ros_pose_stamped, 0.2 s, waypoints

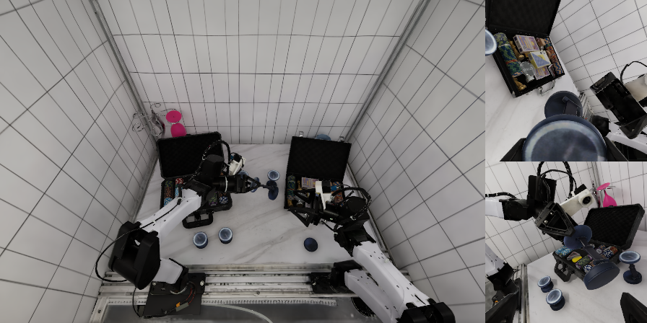R 216 -127 266, 37 93 1, 88 -34 -32, 92. L 291 17 255, 16 -93 -32, -46 -36 81, 61. Camera -122 66 892, 64 -1 -77, -1 -100 0
right_pose: {position: {x: 0.2158, y: -0.1267, z: 0.2658}, orientation: {x: -0.638, y: -0.295, z: -0.515, w: 0.491}}
right_gripper: {position: 0.0916}
left_pose: {position: {x: 0.2909, y: 0.0168, z: 0.2548}, orientation: {x: 0.799, y: -0.149, z: 0.200, w: 0.547}}
left_gripper: {position: 0.0608}

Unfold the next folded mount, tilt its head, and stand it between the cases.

right_pose: {position: {x: 0.2161, y: -0.1288, z: 0.2619}, orientation: {x: -0.647, y: -0.293, z: -0.503, w: 0.491}}
right_gripper: {position: 0.0924}
left_pose: {position: {x: 0.3036, y: 0.0149, z: 0.2150}, orientation: {x: 0.852, y: -0.181, z: 0.174, w: 0.460}}
left_gripper: {position: 0.0195}
